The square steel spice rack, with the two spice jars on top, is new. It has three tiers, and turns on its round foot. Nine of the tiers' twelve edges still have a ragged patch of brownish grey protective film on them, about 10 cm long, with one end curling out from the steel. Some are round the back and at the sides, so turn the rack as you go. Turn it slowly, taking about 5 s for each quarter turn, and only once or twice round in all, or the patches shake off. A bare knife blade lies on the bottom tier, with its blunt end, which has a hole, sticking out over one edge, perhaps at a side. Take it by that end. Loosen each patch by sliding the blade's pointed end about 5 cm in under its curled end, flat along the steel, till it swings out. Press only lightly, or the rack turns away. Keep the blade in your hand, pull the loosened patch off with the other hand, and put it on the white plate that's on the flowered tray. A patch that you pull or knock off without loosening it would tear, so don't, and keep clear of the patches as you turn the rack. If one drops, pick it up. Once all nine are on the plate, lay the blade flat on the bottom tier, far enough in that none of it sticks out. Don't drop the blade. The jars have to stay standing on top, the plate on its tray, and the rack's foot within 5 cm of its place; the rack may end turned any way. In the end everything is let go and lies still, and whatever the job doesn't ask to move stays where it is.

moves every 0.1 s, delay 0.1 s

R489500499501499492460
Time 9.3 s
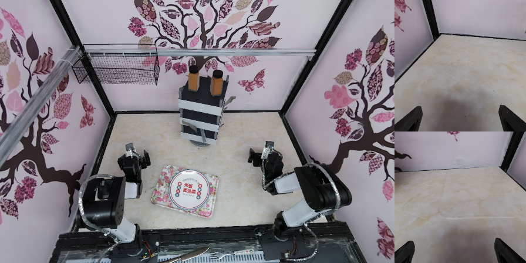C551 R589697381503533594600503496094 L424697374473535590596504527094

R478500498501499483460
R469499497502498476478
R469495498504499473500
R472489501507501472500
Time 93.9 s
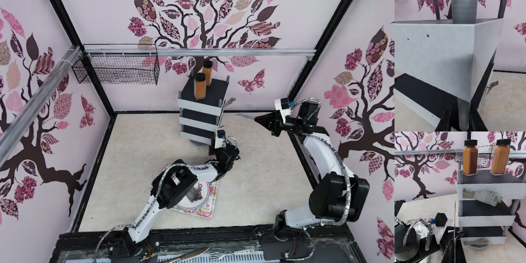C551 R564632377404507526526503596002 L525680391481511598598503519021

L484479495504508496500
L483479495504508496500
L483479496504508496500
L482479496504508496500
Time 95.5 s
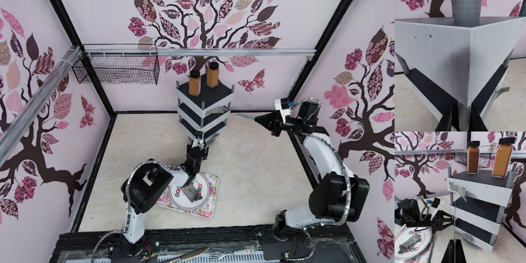C551 R564632377404507526526503596002 L508681389519513597598502481021

L481482503505508497500
L482483502504508497500
L483484502504508497500
L483485503504509497500
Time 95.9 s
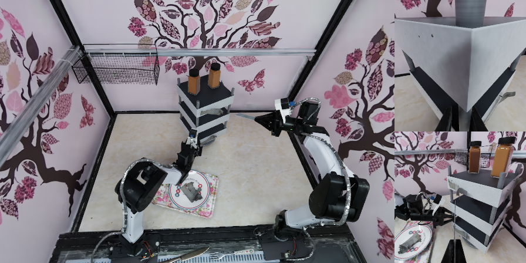C551 R564632377404507526526503596002 L503681391527513595596501473021

L484487503504509498500
L484490504503509498500
L485491504503509499500
L486493504502509499500
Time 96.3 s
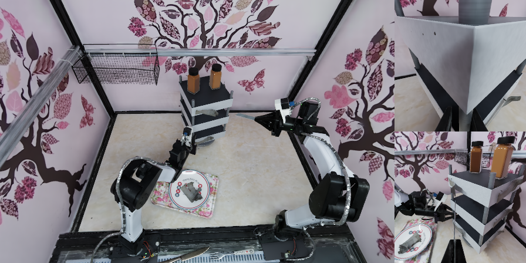C551 R564632377404507526526503596002 L498681394536513592593499464021

L487495504502509499500
L487496504502509499500
L488496506502509499500
L488496507502509499500
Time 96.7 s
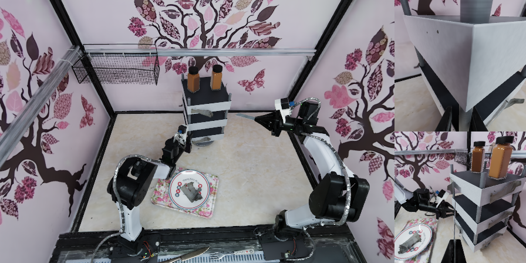C551 R564632377404507526526503596002 L494681395544514589590499456021

L489496509502509499500
L489496510502508499500
L490495509502507499500
L492495509501506499500
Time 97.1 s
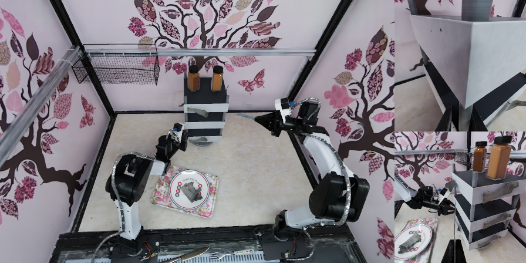C551 R564632377404507526526503596002 L491681398552513584585498448021

L494494507502505499500
L494492507502504499500
L495488506503502499500
L495484506504500499500
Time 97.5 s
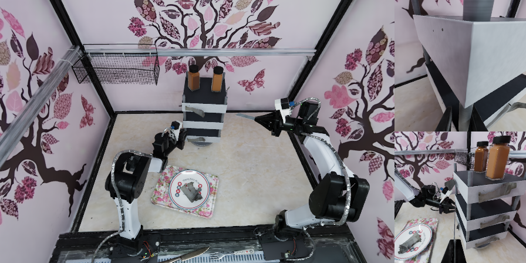C551 R564632377404507526526503596002 L489681400557513581582497443021

L497480499505498499500
L499477492506495498500
L494478484506495498500
L489478478506496498500
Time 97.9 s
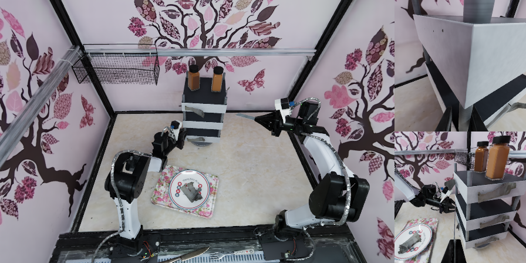C551 R564632377404507526526503596002 L489681400557514581582497443021

L490478482506497498500
L492480484506499498500
L492483485505499498500
L491486484504499498500
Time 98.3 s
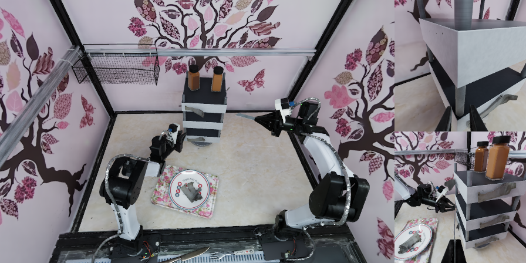C551 R564632377404507526526503596002 L487680394555513582583498445021

L491485486504499499500
L492484488505499498500
L493485489505500498500
L494486489504500499500
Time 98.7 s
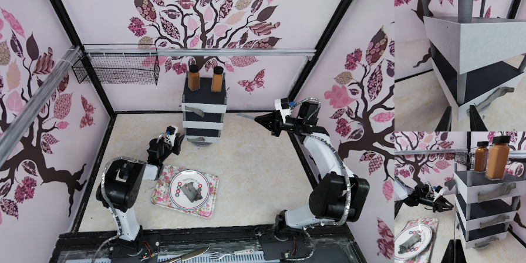C551 R564632377404507526526503596002 L484680391554514583584497446021

L494486488504500499500
L496484489504501499500
L498486491504501499500
L499487494504501499500
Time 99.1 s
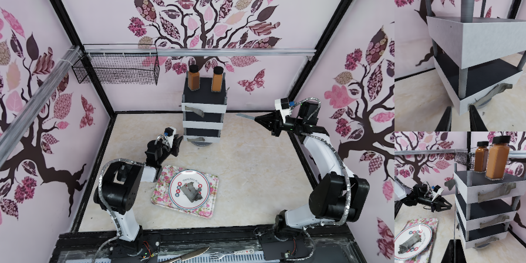C551 R564632377404507526526503596002 L482680390553514584584497446021

L500489494504501499500
L500489494504501499500
L500488494504501499500
L500488496504501499500
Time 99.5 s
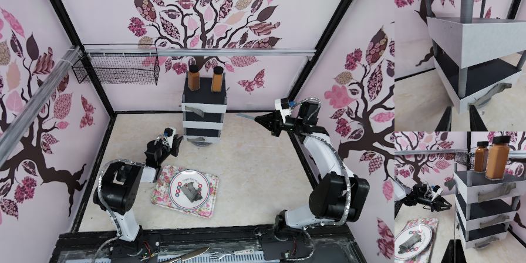C551 R564632377404507526526503596002 L482680389554513583584498446021

L500489498503500499500
L500494499
hold
hold
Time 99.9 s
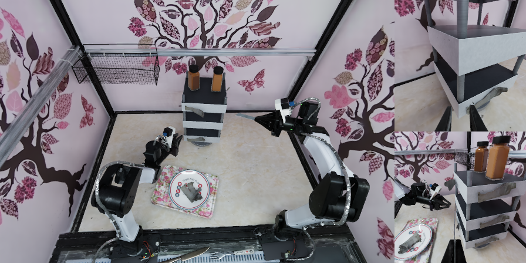C551 R564632377404507526526503596002 L482676388554510583584499446021

L500502500
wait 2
R496513501502501500499 L509512495499494500540
R493525503503503499499 L518522490498489500540
R492531503503503499499 L522526488498486500540
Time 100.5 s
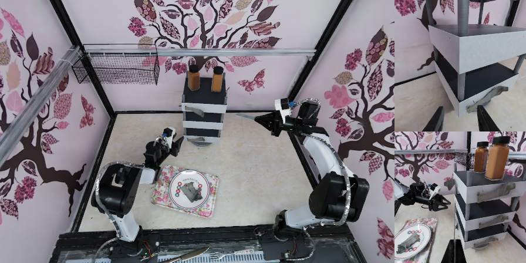C551 R564635377404507527527502596002 L483678387552510585585499448050

R491531504503503499499 L516522493498487500534
R489530504504503500499 L504518499498487500524
R489536504502503500499 L499513501499488500507
R488540504501503500499 L501514500498489499500
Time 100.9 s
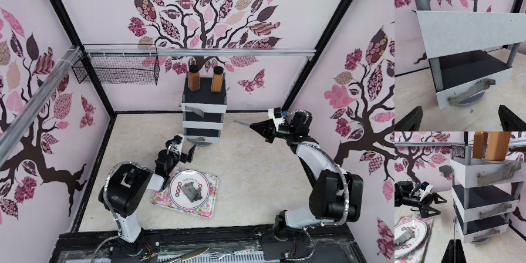C551 R562647378405507530530502595002 L490683383545512588589500454093

R488541505502503500499 L506517497498491500500
R488539503502503500499 L507518497497492500500
R488539502502503500499 L506518497497492500500
R488538501503504500499 L506517496497492500500
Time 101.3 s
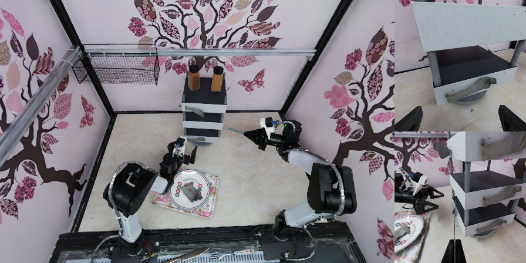C551 R559661379405508531532504595002 L493685381539512591592501460093

R489537501503504500499 L505517496498493500500
R489539500502504500499 L506517496498493500500
R489538501503503500499 L506518496498493500500
R489536500503503500499 L506517496498493500500
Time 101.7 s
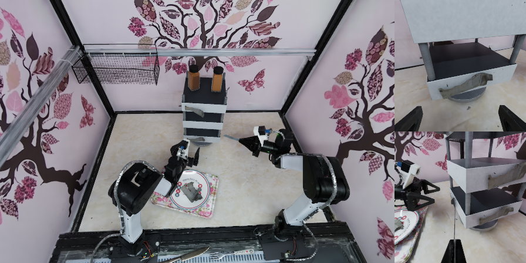C551 R556674379406509534534505594002 L496687380535512593594501465093

R487536500503503500499 L507516495498493499500
R486534500503504500499 L506515496498492499500
R486531500503504500499 L506514496498493499500
R490520499503503500499 L503512499498494500500
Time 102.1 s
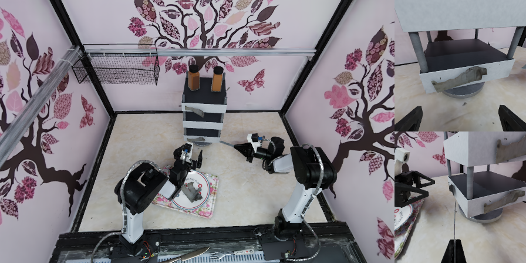C551 R552688379407510536536506593002 L499690377531513594595501469093

R487507502504502501499 L502509500499494499500
R484499503504502501499 L503508501499495499500
R481498503 L505508500499496499500
R483498504 L506507501499496499500
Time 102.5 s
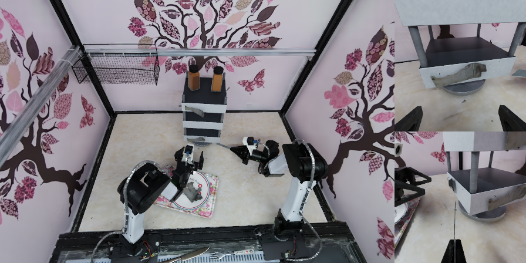C551 R548692379407509536537504593002 L499691376527514595596501473093

R487498505 L505506501500496499500
R490499505 L505505502500497499500
R490500504 L504506502
R489500504 L504506502
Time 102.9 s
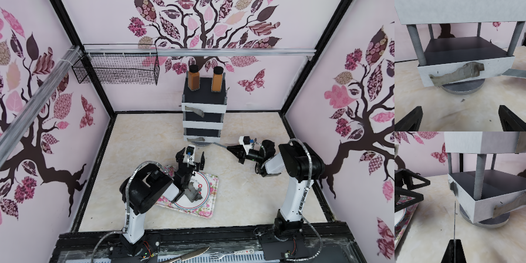C551 R544691380407508537537503593002 L500692375525513596597501475093

R489501503 L506506501499498499500
R491501502 L506506501
R494501502 L505506502
R497500501 L503507503
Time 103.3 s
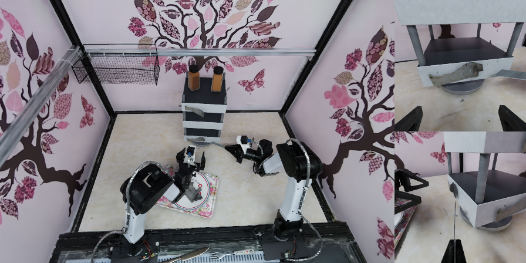C551 R542692381407509537537503593002 L501691375524513596597501475093

R497500501 L503507503
R497500500 L503507503
R497500500 L503506502
R498500499 L502505500
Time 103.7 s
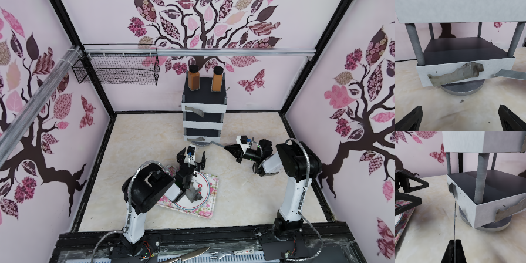C551 R541692381408509537538503593002 L501692376524513596597500476093

R499499500 L501503500
R499500500 L500502500
hold
hold
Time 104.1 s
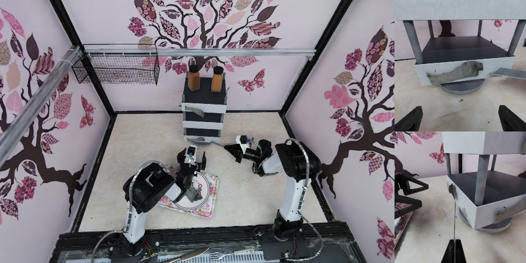C551 R541691381408508538538503592002 L501693376523513596597500477093

hold
hold
hold
hold
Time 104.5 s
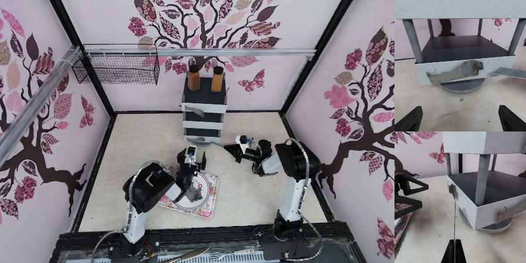C551 R541691381408508538538503592002 L501693376523514596597500477093

hold
R500504501 L503505507
R500507503 L505509515499500501500
R498507506499499500499 L507505521
R497502509 L508498523501500500500
R494499511500498500499 L503495517
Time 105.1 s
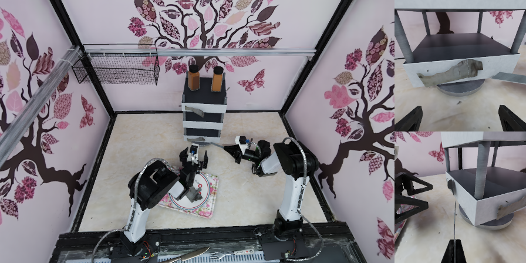C551 R541694382408509538538504592002 L504695380523514596597500477093

R491500509 L501499508
R488503506498497499499 L499504501
R486505504497496499499 L499504500
R486504504498496499499 L499503500
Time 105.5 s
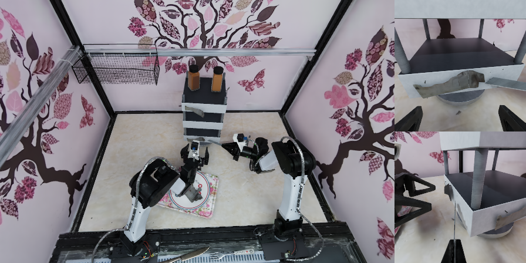C551 R538693385407508536536502593002 L505693383522513597598500478093

R485504504498496499499 L499503500
R485504503498496499499 L498502500
R485504503498496499499 L498502500
R484504503498496499499 L498502500
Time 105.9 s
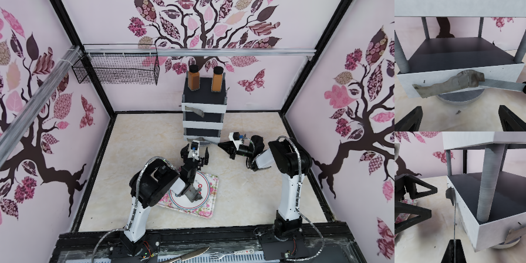C551 R533693386405508531532503595002 L505694383523513597597500477093

R484504502499496499499
R483502502499496499499 L499502499
R483501501499495500499
R486497501500496500499
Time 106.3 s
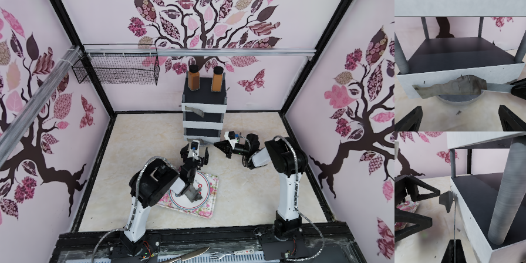C551 R527693387404508527527503596002 L505694383523513596597500477093

R489496499501497500499
R493497498
R496496496
R497495495500499500499
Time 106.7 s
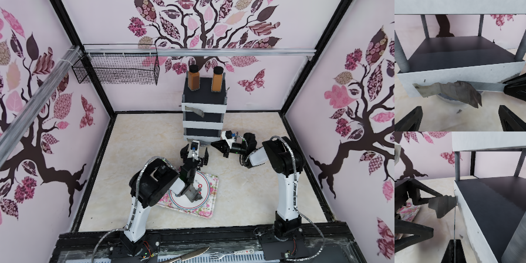C551 R524692387403507524524502597002 L505694383523513596597501477093

R498494495
R499496494
R499498492499499500499
R499500491
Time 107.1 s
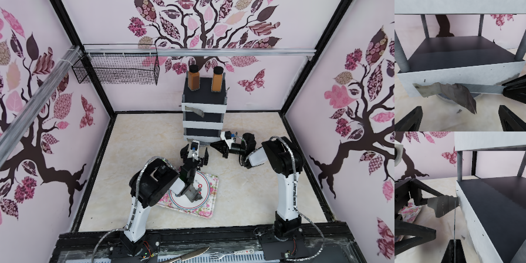C551 R523693386403508523524502597002 L505694383523514596597501477093

R499498493
R500496495
R501495497
R501496497
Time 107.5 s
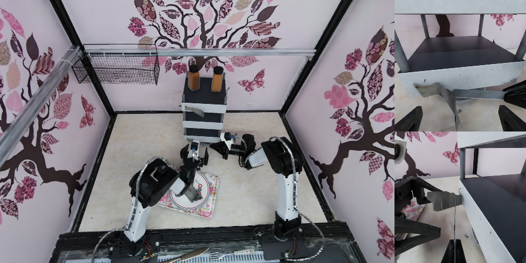C551 R522694385403508523523503597002 L505694383523514596597501477093

R501496497
R501496497
R501495498
R500494499
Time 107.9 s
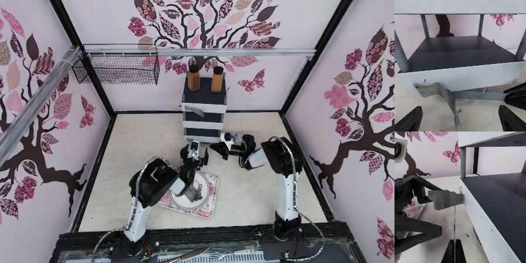C551 R522694384403508523523503597002 L505694383523514596597501477093

R500494500
R500495500
R500498500
hold
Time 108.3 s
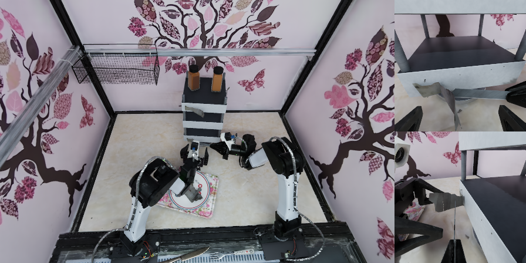C551 R522693384403508523523502597002 L505694383523514596597501477093

hold
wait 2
L497496501501500499460
L493492503501501498460
L489491503501501498460
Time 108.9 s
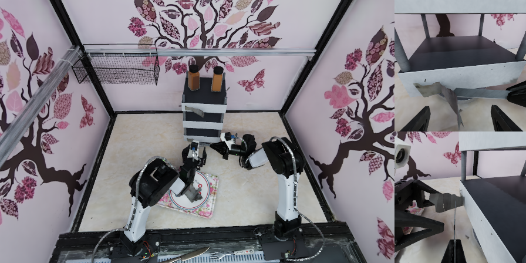C551 R522693384403508523523502597002 L504695383523514596597501477064

L489490504502501498460
L490488503502501498460
L491485503503502498476
L495485501503502498493
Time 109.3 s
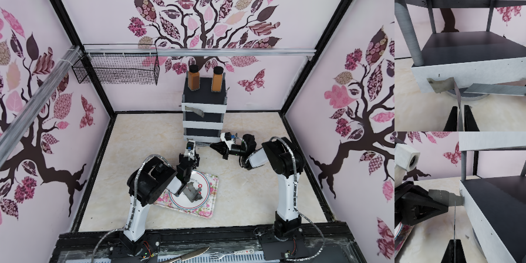C551 R522693384403508523523502597002 L499697384521516596598501478007

L499485500503502498495
R514494497500499499499 L503484499503502498500
R528489495501499500499 L504483498504501498500
R538484494 L504482498504501498500
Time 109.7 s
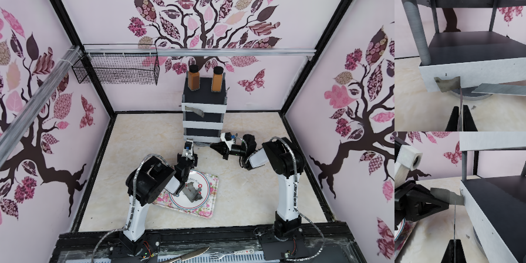C551 R523692383403508522523503597002 L497697385521516596598501478005

R541480496501500500499 L503482491503502498496
R537478493500500499499 L503482483502502499496
R531478491498500499499 L503481480501502499496
R523474491498500499499 L504477476497504501496
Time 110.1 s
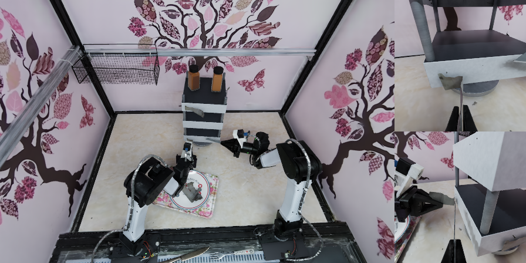C551 R537683383404506527527500596002 L496696382522517596598501478005

R516471493496501499499 L505476473492506504496
R512470494496502498499 L503478471488506506496
R510473496495502498499 L501484466484508508496
R509478498495502499499 L499496460479510511496
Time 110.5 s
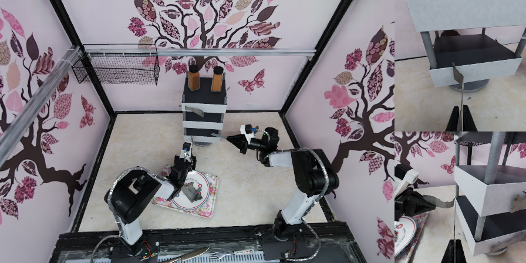C551 R541670380404505528528499596002 L496687375525521594597502474005

R509481502495502499499 L494507456475511513496
R509479503496503499499 L492511455473512514496
R508474503497503499499 L489516455473512514496
R509471503498503499499 L488516456473512514496
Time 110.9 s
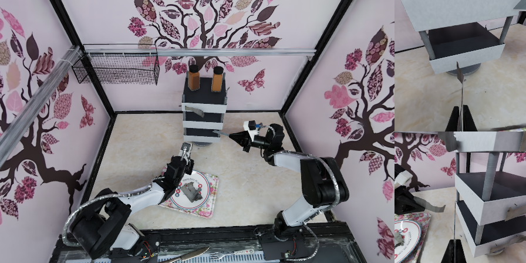C551 R543663378405506530530501595002 L493684364530541586593506464005

R509472504498503499499 L488511458474512513496
R509474504497503499499 L486506460476512513496
R509475504497503499499 L484504460476512513496
R509474504497503499499 L483504458476512513496
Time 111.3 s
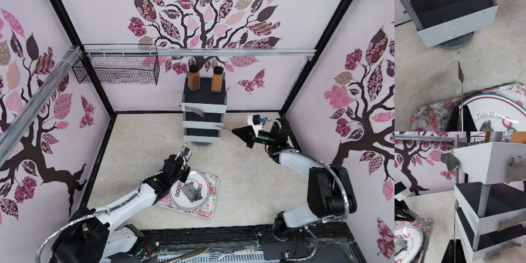C551 R544653378405506531531500595002 L489687353532563570588507453005

R509472504497504499499 L483505457476512513496
R509472504497504499499 L483505456476512512496
R507475506497504499499 L483504457476512512496
R505479509497504499499 L483502458476511512496
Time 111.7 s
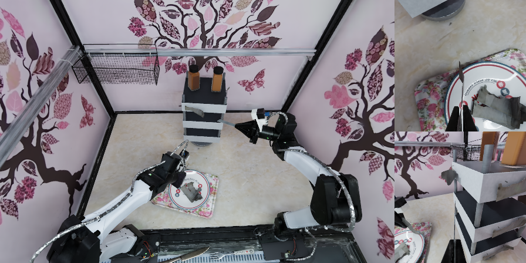C551 R546643378406506533533500594002 L484689343529581551582506443005

R495488512496504499499 L488506459477511511496
R487494514496503499499 L491512459478511511496
R489499513497503499499 L494511467483509508496
R489500511497502500499 L501510477489506504496
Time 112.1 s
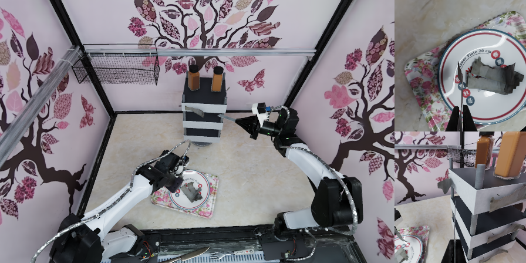C551 R545638379407507536536500593002 L480693333523593530577502436005

R493501511497502500499 L507507487495504501496
R493499510497502500499 L511508491498503500496
R493497510 L511509493
R495497509 L509509494
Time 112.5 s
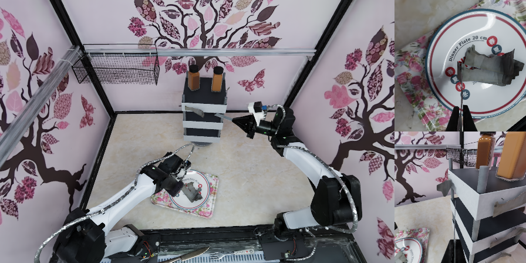C551 R542638380407507537537501593002 L481696330521595524573501432005

R495498509 L507507496
R496500509 L507505497
R495500509 L506505497
R495500508498500500499 L506506497
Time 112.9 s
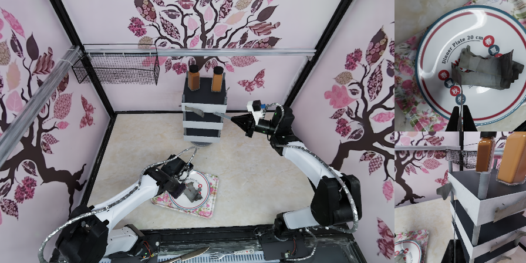C551 R541637381407507537537501593002 L484700329522595523573500431005

R496500508 L504505497
R497501507 L503502497
R498500508 L501499497
R499500507 L501498497
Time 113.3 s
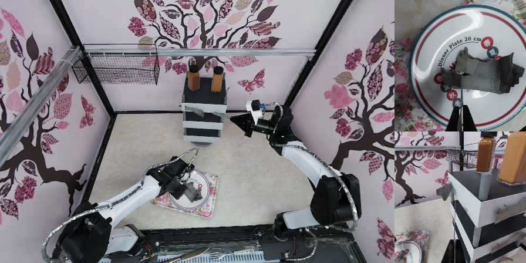C551 R540637381407507537537502593002 L485701329522595523573499432005

R499500507 L500498496
R499500507 L500499496
R499501506 L499499496
R499502503 L498499497
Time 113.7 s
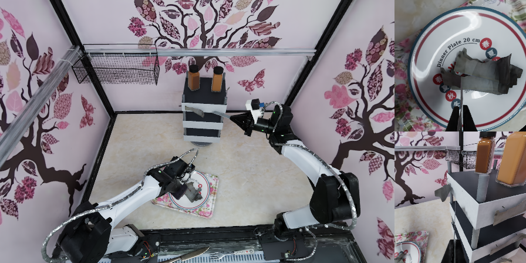C551 R540636382407507537537502593002 L486701329522595523573499432005

R500501501 L498499498
R500501500 L498499498
L499498498
L499498499
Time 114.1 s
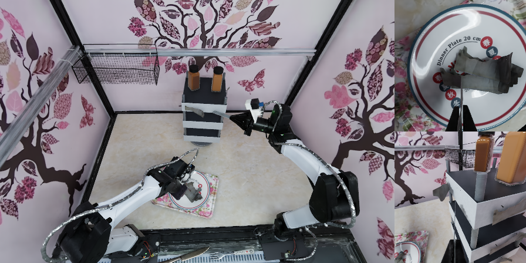C551 R540637383407508537537503593002 L485701328522595523574500432005

hold
hold
hold
hold
L500500500500501500540
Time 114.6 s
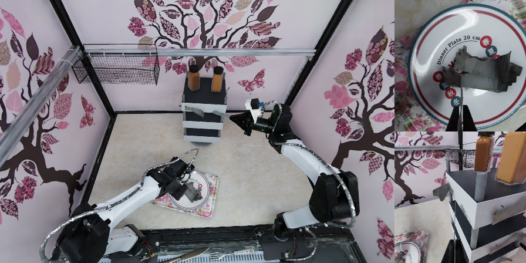C551 R540637383407508537537503593002 L485701328522595523574500432005

L500500500500501500540
L500500500500501500540
L500500500500501500540
L500500500500501500540
